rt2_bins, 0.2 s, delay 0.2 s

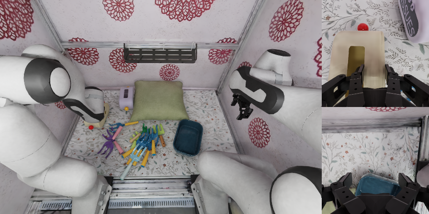R 297 -441 302, 0 1 -100, -100 4 0, 85. L 465 370 105, 42 -4 -91, -9 -100 0, 35. Camera -129 -35 868, 63 -2 -78, -2 -100 1

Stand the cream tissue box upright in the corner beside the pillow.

0 128 128 128 128 128 128 0 128 128 141 128 127 127 255
